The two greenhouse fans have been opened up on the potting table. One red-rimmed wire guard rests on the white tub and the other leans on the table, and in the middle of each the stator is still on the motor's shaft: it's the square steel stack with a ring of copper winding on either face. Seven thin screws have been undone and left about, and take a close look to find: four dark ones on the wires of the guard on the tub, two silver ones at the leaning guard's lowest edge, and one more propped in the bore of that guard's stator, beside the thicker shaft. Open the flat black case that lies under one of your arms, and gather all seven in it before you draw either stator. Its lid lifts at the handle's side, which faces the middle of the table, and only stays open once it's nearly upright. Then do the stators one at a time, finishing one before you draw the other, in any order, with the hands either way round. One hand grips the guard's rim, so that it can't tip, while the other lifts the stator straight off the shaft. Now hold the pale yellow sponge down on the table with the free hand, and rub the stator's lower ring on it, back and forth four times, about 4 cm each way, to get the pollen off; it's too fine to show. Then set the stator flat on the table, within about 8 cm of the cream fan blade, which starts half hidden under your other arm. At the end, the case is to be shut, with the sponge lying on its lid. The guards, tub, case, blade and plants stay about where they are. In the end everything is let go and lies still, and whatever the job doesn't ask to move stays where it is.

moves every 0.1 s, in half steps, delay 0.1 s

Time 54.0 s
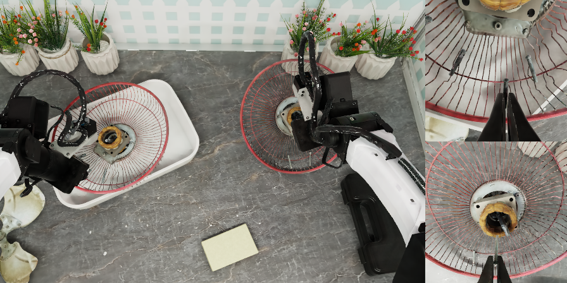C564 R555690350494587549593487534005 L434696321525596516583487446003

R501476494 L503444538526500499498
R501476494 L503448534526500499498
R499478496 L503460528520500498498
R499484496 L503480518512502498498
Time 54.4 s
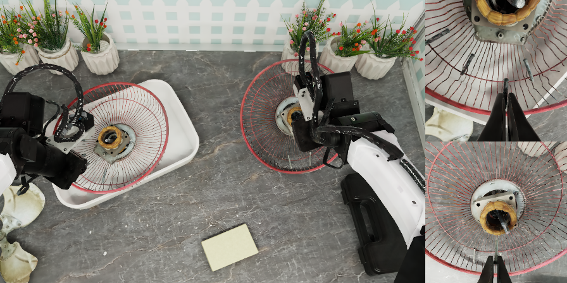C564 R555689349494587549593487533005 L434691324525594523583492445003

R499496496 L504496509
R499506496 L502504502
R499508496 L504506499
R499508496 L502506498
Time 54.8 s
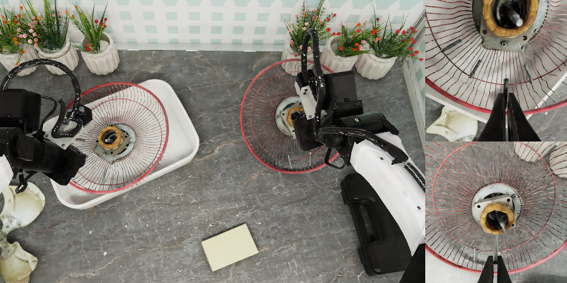C564 R555687349494586551593487533005 L434689326525593527583494445003

R500504498 L502506498
L502506498
L500506498
L500506498
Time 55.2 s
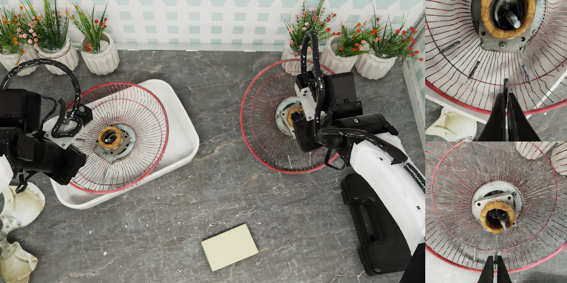C564 R555688349494586550593487533005 L435688326526593527583493444003

L500506498
L500506498
L500506498
R500488500 L501492496
R502474498 L505476495
R517468480500506500497 L526464485
R532460465500510502497 L546458475501500504498
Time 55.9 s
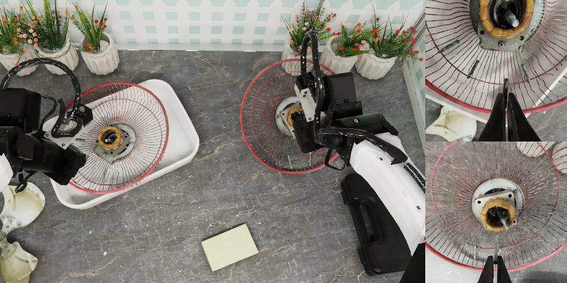C564 R555688347494587549593487533005 L435687326526593527582493444003

R546466452501516504497 L564466461
R556488442499518504497 L567468456501496506498
R564510441495522505497 L560476453501494506498
R562520441493522505497 L556488452500492508498
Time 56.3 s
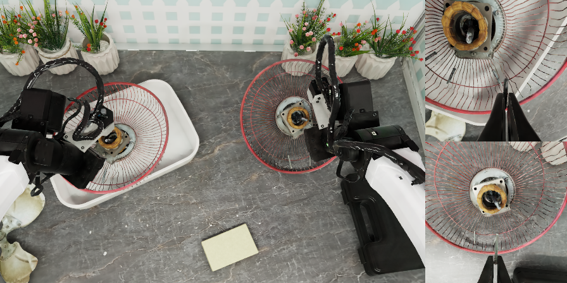C564 R560683340496586550595489528005 L447683322527593526580494440003

R559516446497522505497 L554494455500490508498
R557510448499520504497 L555492457502490508498
R555506450501520506497 L556488462503488505498
R556506454501520506497 L557488466505488505498
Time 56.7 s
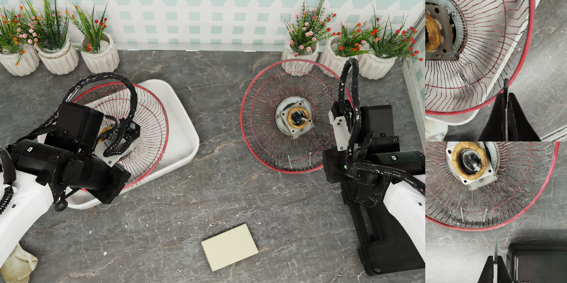C564 R569687329500589546598491518005 L459683314525594523578495438003

R554508455501520506497 L557488470507488505498
R552510453501520506497 L557490470507488505498
R551510451500520508497 L558490472509488504498
R551510451500520508497 L558490476511488504498
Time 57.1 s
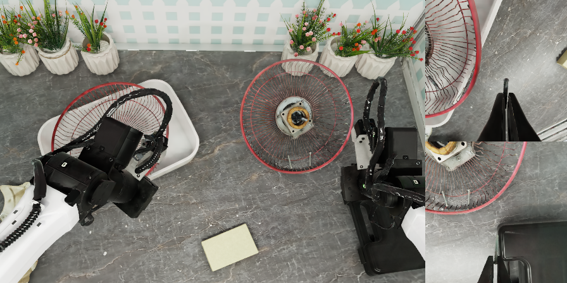C564 R578688319503589545599493508005 L471683308523594523578496437003

R553510451500518508497 L559492480511488504498
R550514445497518507497 L560494482511488502498
R550516443497516507497 L560496486511488502498
R548518442495516505497 L566498491511488502498
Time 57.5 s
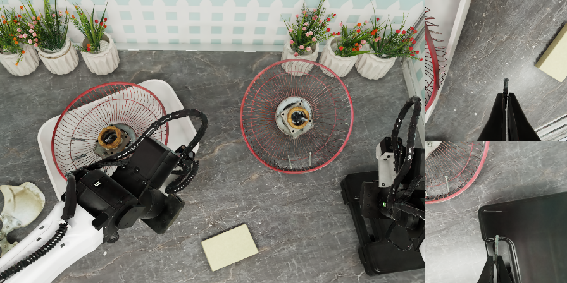C564 R586690311505589545600496496005 L483683302522594525577499436003

R548526444495514505497 L568498495511488502498
R546534446495510505497 L571496496512488500498
R540544453495508505497 L571494498512486500498
R536548464497504505497 L571496498514486499498
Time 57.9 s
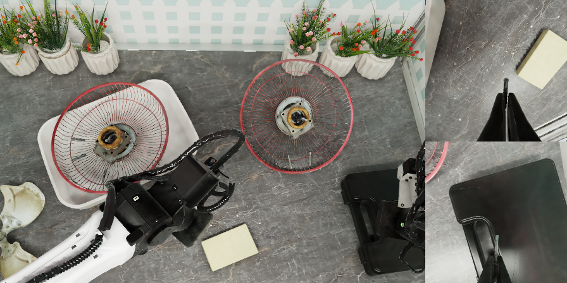C564 R594694301508590542599498485005 L495685297521594526576501436003

R531552480 L573496498514488497498
R531552490 L573496496514488497498
R528570488 L573496498514488497498
R525586483492498500497 L575494499513488495498
